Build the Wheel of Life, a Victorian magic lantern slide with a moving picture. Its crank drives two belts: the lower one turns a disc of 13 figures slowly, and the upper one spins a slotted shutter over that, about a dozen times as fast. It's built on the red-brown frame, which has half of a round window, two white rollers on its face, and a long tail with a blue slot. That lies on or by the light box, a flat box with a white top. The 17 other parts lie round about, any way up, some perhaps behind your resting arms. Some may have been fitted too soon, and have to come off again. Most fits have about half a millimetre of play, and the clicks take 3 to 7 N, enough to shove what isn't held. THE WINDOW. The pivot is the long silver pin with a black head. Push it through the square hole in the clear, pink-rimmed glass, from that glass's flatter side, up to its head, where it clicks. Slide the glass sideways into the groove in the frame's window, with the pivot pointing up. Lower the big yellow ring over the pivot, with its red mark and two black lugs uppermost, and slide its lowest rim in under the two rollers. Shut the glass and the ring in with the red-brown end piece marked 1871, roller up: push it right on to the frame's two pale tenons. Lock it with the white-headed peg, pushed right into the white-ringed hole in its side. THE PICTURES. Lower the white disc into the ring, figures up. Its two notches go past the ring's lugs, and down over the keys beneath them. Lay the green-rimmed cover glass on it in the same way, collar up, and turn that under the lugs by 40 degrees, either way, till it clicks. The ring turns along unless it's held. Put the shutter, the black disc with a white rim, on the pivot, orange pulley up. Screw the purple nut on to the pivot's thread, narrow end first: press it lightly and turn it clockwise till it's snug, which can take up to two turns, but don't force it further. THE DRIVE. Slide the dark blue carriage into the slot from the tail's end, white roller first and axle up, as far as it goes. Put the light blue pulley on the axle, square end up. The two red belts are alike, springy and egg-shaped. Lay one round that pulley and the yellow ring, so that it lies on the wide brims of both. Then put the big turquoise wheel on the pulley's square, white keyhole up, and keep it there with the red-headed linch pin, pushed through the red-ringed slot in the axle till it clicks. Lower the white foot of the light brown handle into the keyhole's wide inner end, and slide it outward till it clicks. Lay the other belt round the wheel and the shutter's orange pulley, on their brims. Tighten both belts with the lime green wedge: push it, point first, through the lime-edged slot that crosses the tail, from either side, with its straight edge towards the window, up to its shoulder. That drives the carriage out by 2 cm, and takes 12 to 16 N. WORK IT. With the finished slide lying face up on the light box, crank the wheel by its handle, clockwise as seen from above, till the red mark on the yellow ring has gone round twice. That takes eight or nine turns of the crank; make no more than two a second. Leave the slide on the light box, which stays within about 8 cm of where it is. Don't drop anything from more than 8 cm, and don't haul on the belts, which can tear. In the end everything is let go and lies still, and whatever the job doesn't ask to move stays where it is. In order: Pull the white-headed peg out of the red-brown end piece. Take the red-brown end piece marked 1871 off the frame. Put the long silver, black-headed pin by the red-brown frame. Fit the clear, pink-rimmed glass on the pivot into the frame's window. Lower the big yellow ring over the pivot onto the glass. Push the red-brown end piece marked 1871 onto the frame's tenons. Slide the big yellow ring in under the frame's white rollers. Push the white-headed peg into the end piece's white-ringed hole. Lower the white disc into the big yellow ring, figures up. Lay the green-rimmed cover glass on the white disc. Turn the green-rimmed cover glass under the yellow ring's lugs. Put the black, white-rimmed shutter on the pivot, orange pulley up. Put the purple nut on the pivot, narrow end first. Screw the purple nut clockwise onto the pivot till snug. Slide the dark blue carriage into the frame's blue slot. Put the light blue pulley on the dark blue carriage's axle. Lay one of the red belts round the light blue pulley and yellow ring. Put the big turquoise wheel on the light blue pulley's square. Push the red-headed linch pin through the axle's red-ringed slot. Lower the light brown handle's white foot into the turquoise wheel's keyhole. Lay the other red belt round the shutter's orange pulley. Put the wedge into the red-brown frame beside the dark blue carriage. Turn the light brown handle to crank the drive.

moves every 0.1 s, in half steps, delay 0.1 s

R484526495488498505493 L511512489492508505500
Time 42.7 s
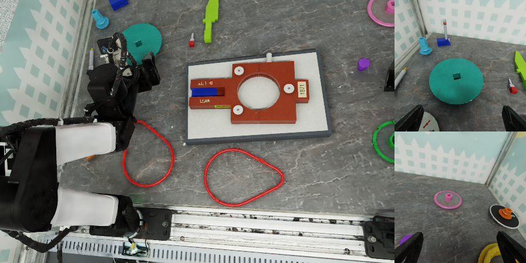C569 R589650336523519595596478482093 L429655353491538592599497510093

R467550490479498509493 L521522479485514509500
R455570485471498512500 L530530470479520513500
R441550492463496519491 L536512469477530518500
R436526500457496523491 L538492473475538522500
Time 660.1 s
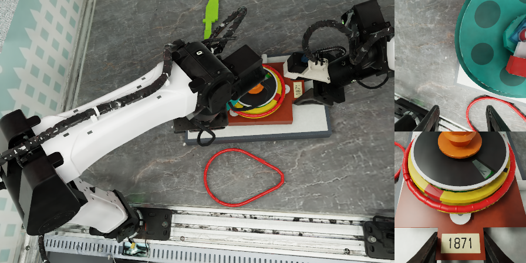C569 R527669327430571502504500600050 L469650306469594516595530507050

L455508487484554503495
L451510489484554503500
L449510487484556503500
L447512490484556503500
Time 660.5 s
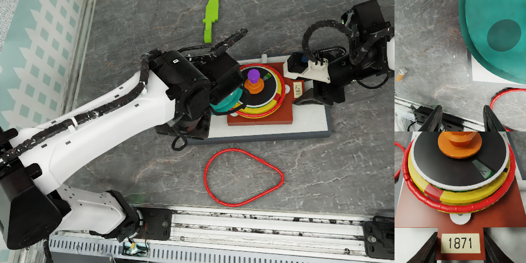C569 R527669327430571502504500600050 L461652303469594513592533481046

L445512490482556503500
L443514490482556503500
L439516488480558503494
L437518488480560501494
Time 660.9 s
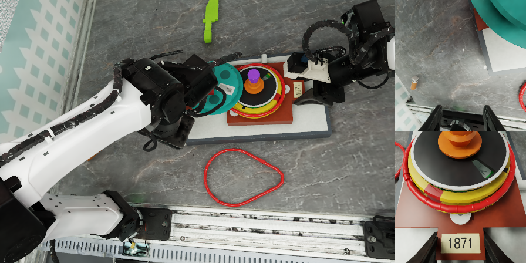C569 R527669327430571502504500600050 L451654301468594509584532457043

L431518489478560499494
L427520491478562499500
L423522493478554498500
L421522493480546497500
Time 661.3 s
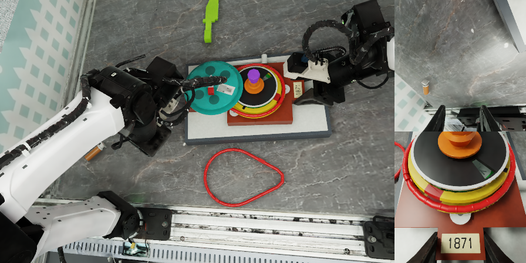C569 R527669327430571502504500600050 L438656298469595503572525436038

L430520497484536495500
L430520499486528495500
L428520501487522493500
L420522501489518493500
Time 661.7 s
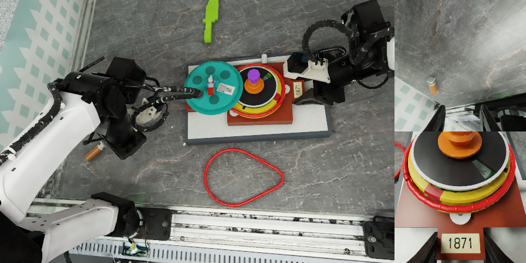C569 R527669327430571502504500600050 L425659297471596494568516428038

L444518504494518494500
L444518508493518492500
L443518510493516492500
L431520511493510492500
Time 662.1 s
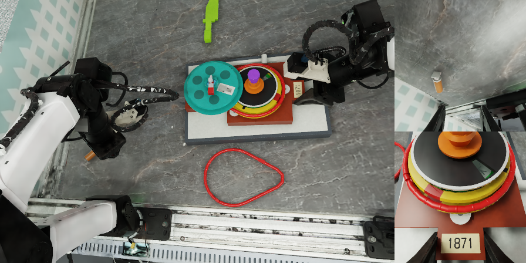C569 R527669327430571502504500600050 L414661296475596488568508427038

L443514514496512494500
L453510521500516494500
L460504525504516496500
L464504527506514496500
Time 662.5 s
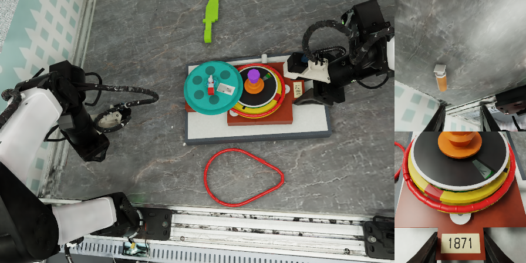C569 R527669327430571502503500600050 L405663295478596482567501426038

L470502524506512498500
L474502524506510498500
L477502522506508498500
L477502520506508498500
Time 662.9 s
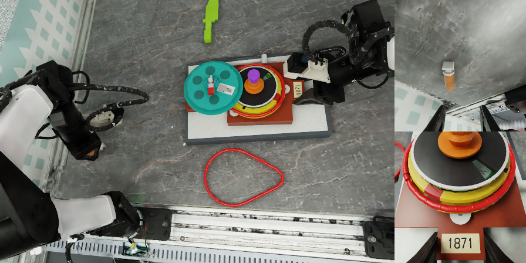C569 R527669327430571502503500600050 L401664296480596481565499424038

L479502519506508500500
L477500518506506500500
L483500517506506500500
L487498517506504502500
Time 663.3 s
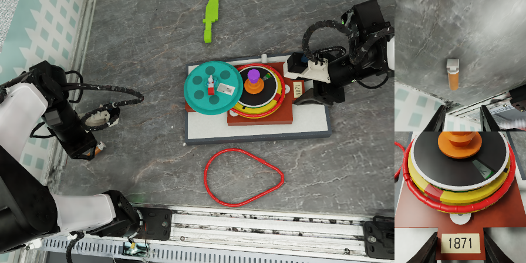C569 R527669327430571502503500600050 L399664297481596480565497424038

L493500517506506502500
L495498516508504501500
L495498514508504501500
L495498514508504501500
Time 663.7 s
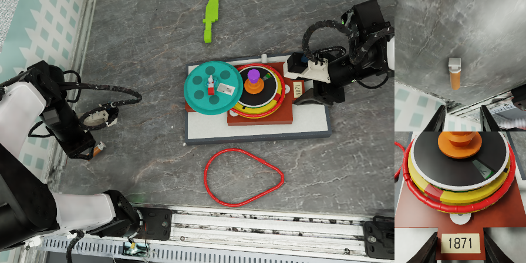C569 R527669327430571502503500600050 L398664297481596480564497423038

L495498514506502502500
L497498510506502502500
L498498506
hold
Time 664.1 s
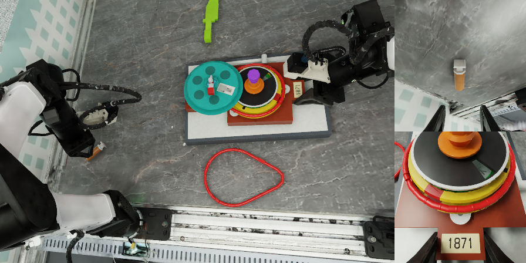C569 R527669327430571502503500600050 L398664299480596483563499422038

hold
hold
hold
hold
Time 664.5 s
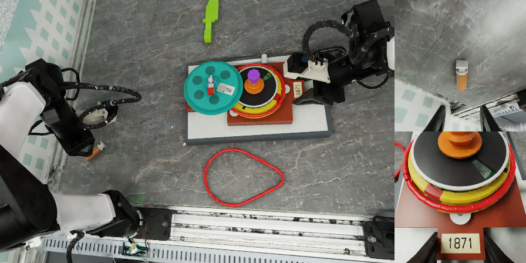C569 R527669327430571502503500600050 L398664299480597484563500422038

hold
L502502496
L502502496
L496524494
L490540495
L487552493
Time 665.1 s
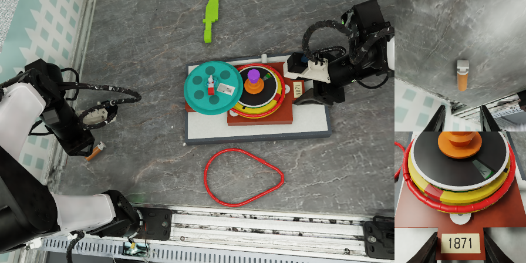C569 R527669327430571502503500600050 L397665299480597484563501422038

L490548497
L492544499
L492538499
L494534496
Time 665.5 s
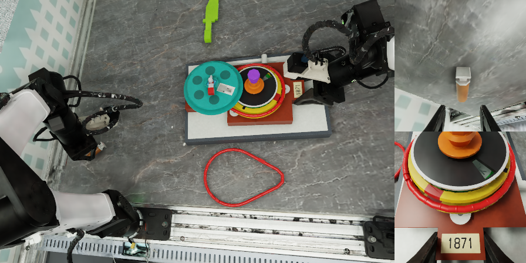C569 R527669327430571502503500600050 L396671298480597485563501422038

L494532496
L496530494
L495532492
L497532492
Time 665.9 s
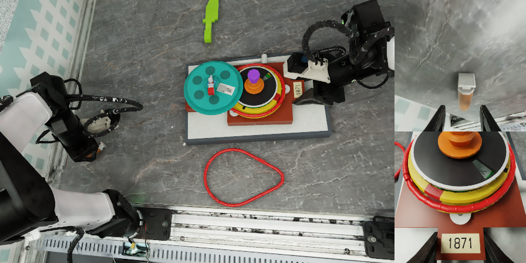C569 R527669327430571502503500600050 L395674298479597485563502422038

L499526492
L500520494
L500514494
L501514492494500498500
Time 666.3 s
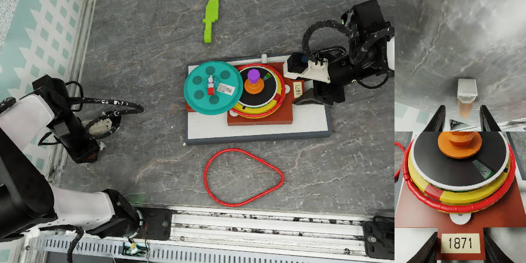C569 R527669327430571502503500600050 L395675298479597486563502422038

L501514492494500498500
L501514492494500498500
L501510492
L500506494
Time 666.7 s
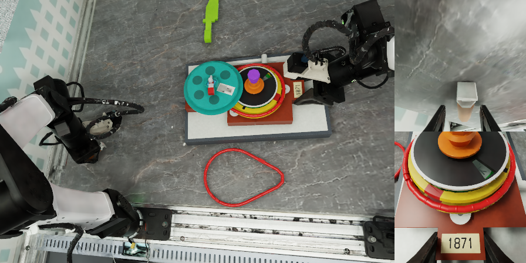C569 R527669327430571502503500600050 L395677297480597484563500422038

hold
hold
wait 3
L500500498498500500462
L500498498498500500462
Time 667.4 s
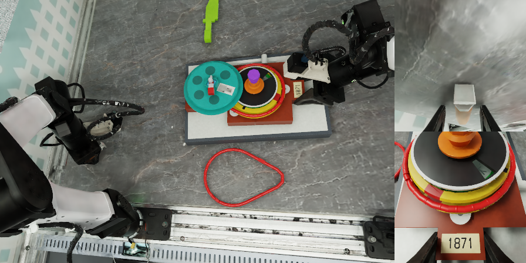C569 R527669327430571502503500600050 L395677297480597484563500422016

L500498500498500500484
L500498500500500500486
L500498500500500500486
L500498500500500500486
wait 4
L512472493498492498490
L525444486496482496490
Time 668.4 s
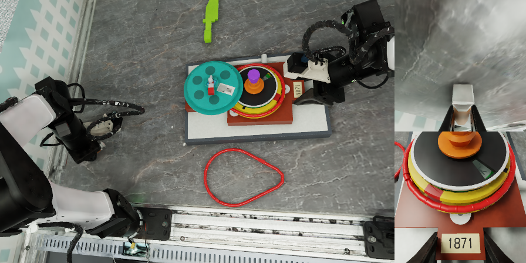C569 R527669327430571502503500600050 L395677296481597483563499422015

L547446509504474496490
L563456538514470497490
L578476553518468497490
L559486538516472495490
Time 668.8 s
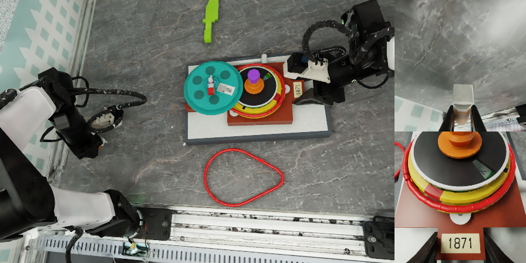C569 R527669327430571502503500600050 L402671299482597482569499428015

L559490544514466493490
L564494550511462491490
L564496552511464491490
L566496554511458491490
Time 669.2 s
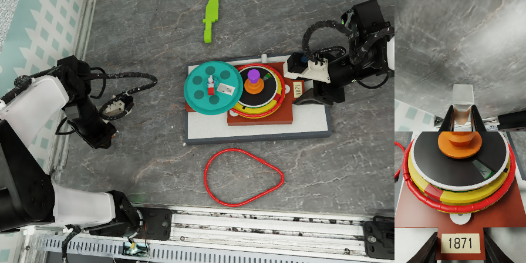C569 R527669327430571502503500600050 L411671305485598484577501437015

L564496550509448491490
L562494552507444491490
L560496552505442492490
L553494544503442492490
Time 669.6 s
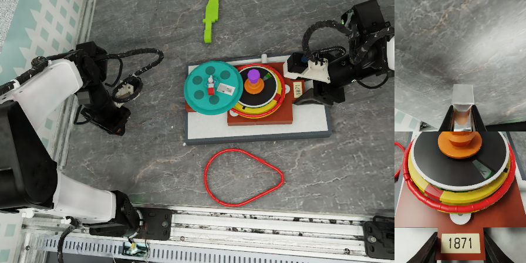C569 R527669327430571502503500600050 L418671313490598483589502455015

L549494543501440492490
L547494539499442492490
L545494537497442492490
L540496535498444494490
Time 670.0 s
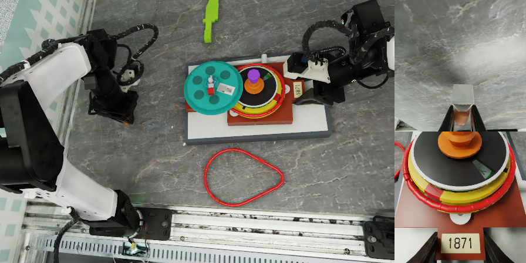C569 R527669327430571502503500600050 L423671319495598481598501479015

L536496534498446494490
L530494534498448494490
L526494532496448494490
L520494531496448494490
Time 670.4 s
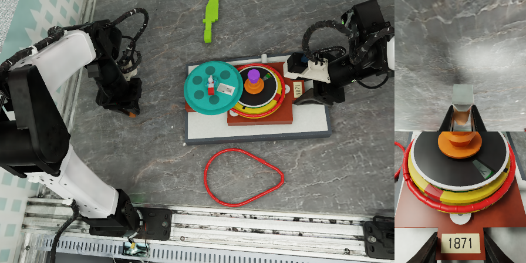C569 R527669327430571502503500600050 L426671325500598479600501503015

L516496529496448494490
L512498525494448494490
L508500526496450496490
L505498520496462496490
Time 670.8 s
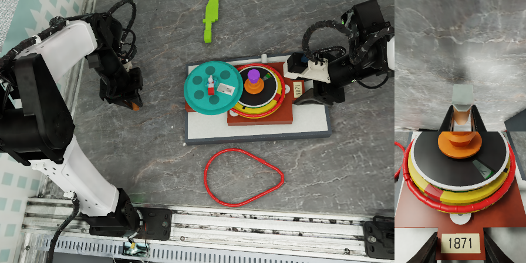C569 R527669327430571502503500600050 L427671329505597478597501525015

L507502512498470496490
L509506509498478494490
L509512507498480494490
L509516509498482494490
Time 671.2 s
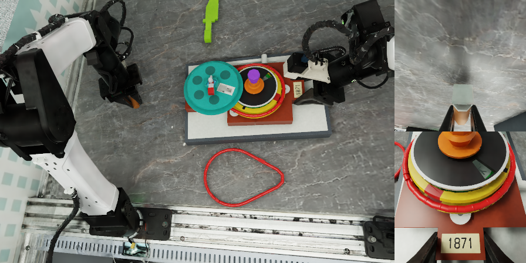C569 R527669327430571502503500600050 L426673330507597477594502535015

L509516513500484496490
L509512515502486496490
L507506514504488496490
L507502514504490496490
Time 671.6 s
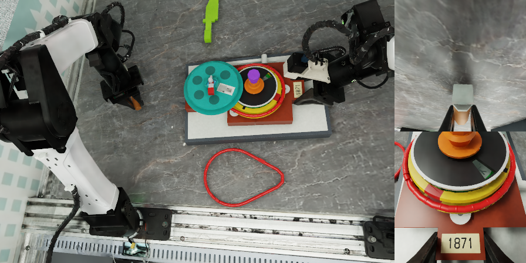C569 R527669327430571502503500600050 L426675330508597476592503539015

L507500512504492496490
L509500509502494496490
L509500507502494494490
L509500507502496494490
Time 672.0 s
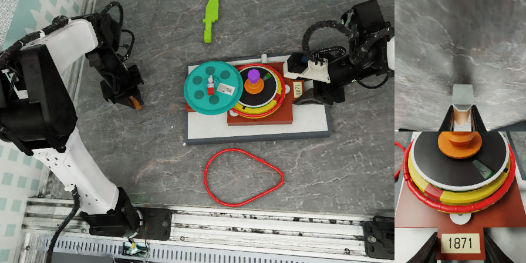C569 R527669327430571502503500600050 L426675331508597476591502541015

L507498508502496496490
L505498508
L502498506
hold
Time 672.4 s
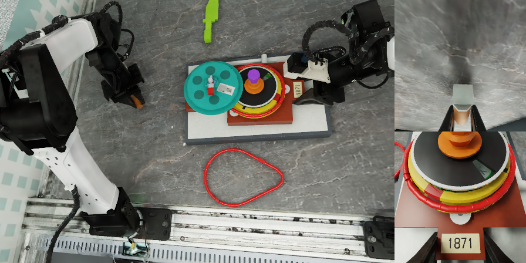C569 R527669327430571502503500600050 L427675332510597477591500542015

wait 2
L502506500
L502512500498500502490
L502512498
L502516496496500502490
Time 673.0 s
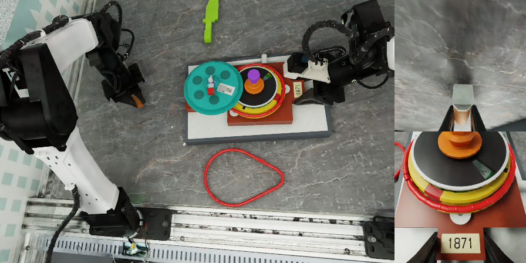C569 R527669327430571502503500600050 L427676332511597477590501543015

L502516496
L502514496496500502490
L502510494
L502508494
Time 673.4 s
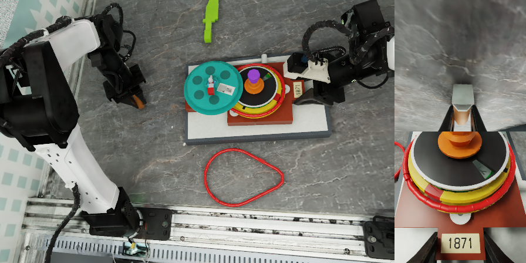C569 R527669327430571502503500600050 L427677332511597476590501544015

L502508494
L502508494
L502508494
L502508494
L500500500500500500490
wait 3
L500500500500500500514
L500500500500500500511
L500500500500500500509
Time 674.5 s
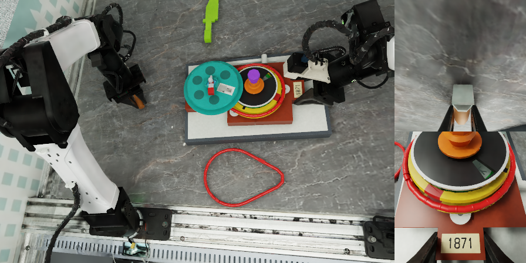C569 R527669327430571502503500600050 L427678332511596476590501544026

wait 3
L494498522517500507500
L489500543531498514500
L489500541531498514500
L487498543543498519500
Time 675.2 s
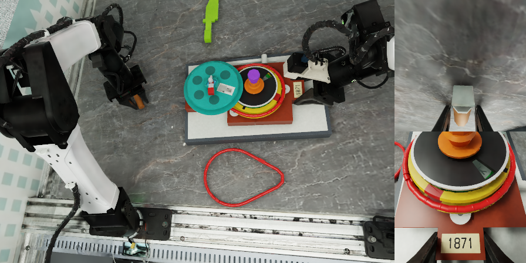C569 R527669327430571502503500600050 L427678332509598480590501544025

L487494541552498525500
L484490537560498528500
L485488539562496532500
L485484539564496532500
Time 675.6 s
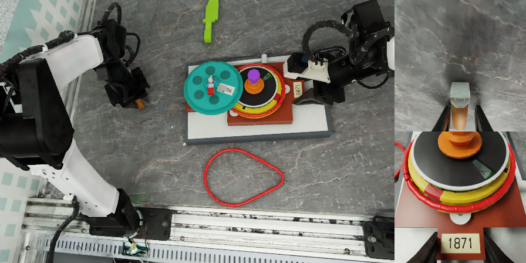C569 R527669327430571502503500600050 L427678333499600500590501544025

L483478541566496532500
L483476541566494530500
L483472543566494530500
L483472539566494530500
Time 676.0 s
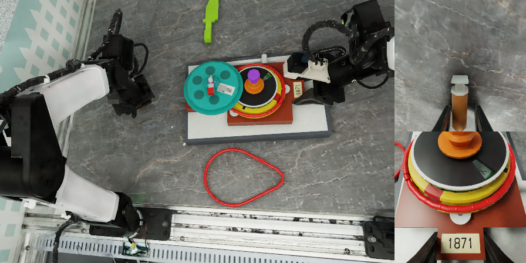C569 R527669327430571502503500600050 L427677333486596525590501544025

L484472535566494530500
L486472529564494528500
L488472525560494526500
L487474519556496524500
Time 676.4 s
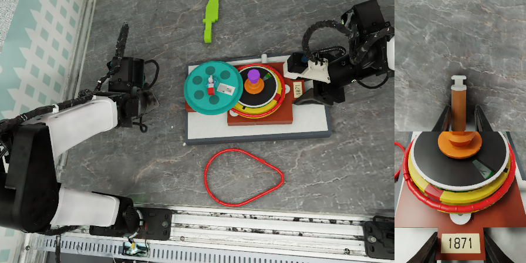C569 R527669327430571502503500600050 L427677334475584549590502543025

L489478515554496524500
L489480509550496523500
L490484505546498521500
L488486505535498518500
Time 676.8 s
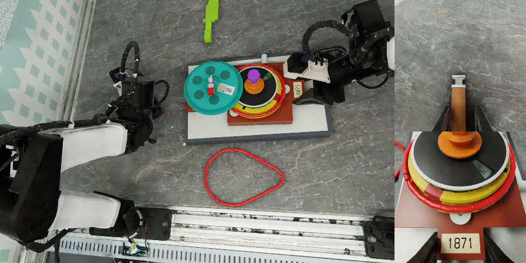C569 R527669327430571502503500600050 L428677333468568566590501543025

L488488503533498520500
L490492501535498520500
L492492499527498516500
L492492499517498511500
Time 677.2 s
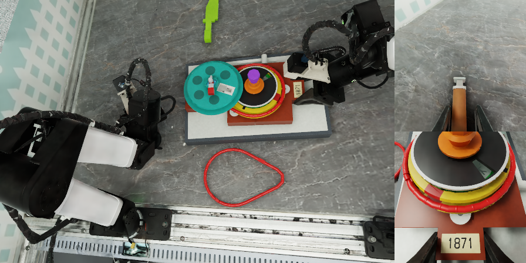C569 R527669327430571502503500600050 L427676334461552576590502544025

L494494496506500506500
L494494496
L494494496
L494494496
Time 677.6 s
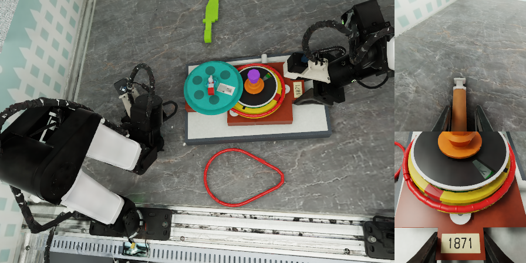C569 R527669327430571502503500600050 L427676334461551577590502544025

L494494498
L494494498
L496494500
L496494502
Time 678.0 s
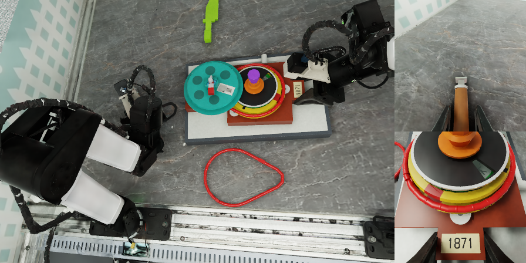C569 R527669327430571502503500600050 L427676333461550577590503544025

L498496502
L498496502
L500496502
L500496504
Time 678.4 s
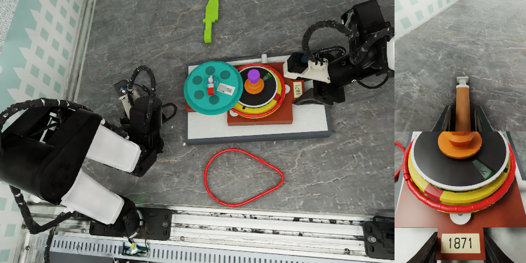C569 R527669327430571502503500600050 L426676333460550577590504544025

L500496504
L500496504
L502496504
L502496504
L502496504
L500496504
L500496504
L500498502
L502498502
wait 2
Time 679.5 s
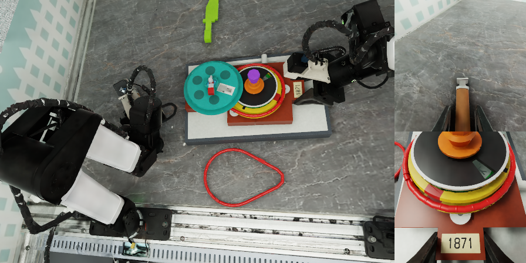C569 R527669327430571502503500600050 L426676333460550577590504544025

hold
L500500502500500498475
L500498502500500498475
L502500502500500498486
L502500502500502498486
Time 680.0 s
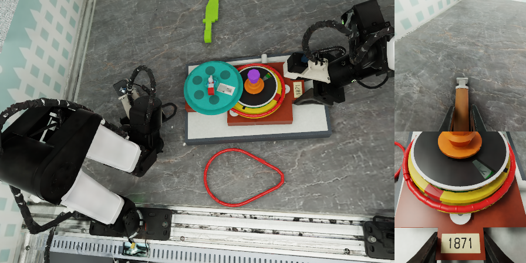C569 R527669327430571502503500600050 L426676333460550577590504544015

L502500502500502500486
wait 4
L498504474484500501490
L492508446466500502490
L508480439457500491490
L524462442448502479490
L545442457452504467490
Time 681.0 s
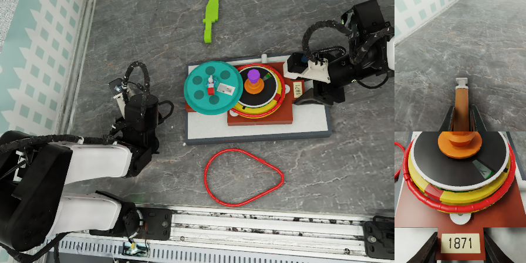C569 R527669327430571502503500600050 L428668331463557574590501544015

L555440456453506461490
L559452450451506461490
L561454450453506461490
L561454456455502461490
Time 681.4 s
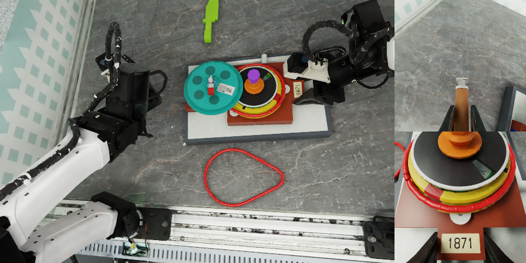C569 R527669327430571502503500600050 L437651332480571568590486541015

L561452460457500461490
L560458462457496461490
L560470462455496463490
L557480458454494465490
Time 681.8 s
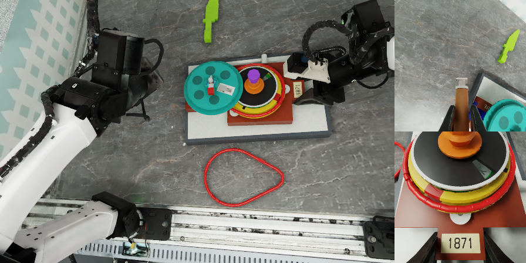C569 R527669327430571502503500600050 L446639332496581558585473544015

L559482458452492465490
L557482460452490467490
L557480460452490467490
L555484458450488469490
